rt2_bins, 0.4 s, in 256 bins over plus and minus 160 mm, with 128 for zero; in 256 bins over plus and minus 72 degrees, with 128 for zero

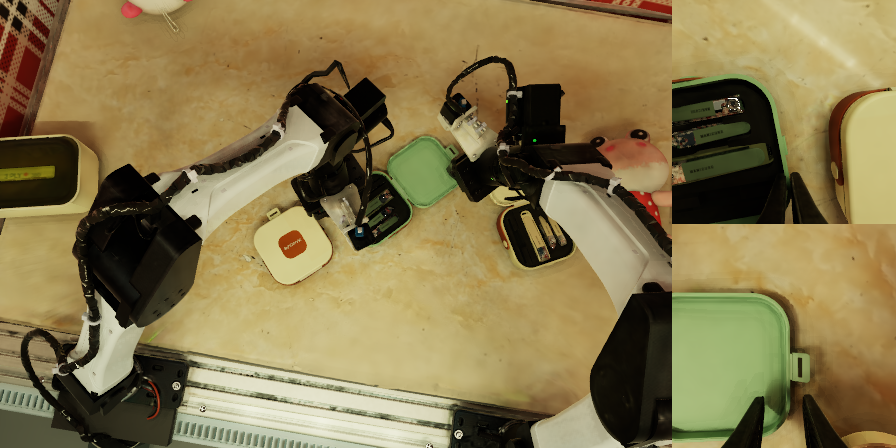R 415 -170 28, 25 31 -92, 72 -70 -3, 26. L 306 17 28, -28 -20 -94, -60 80 1, 3. Camera 153 -4 750, 18 3 -98, 16 -99 0

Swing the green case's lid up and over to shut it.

0 128 128 124 128 128 128 181 128 128 128 128 128 128 255
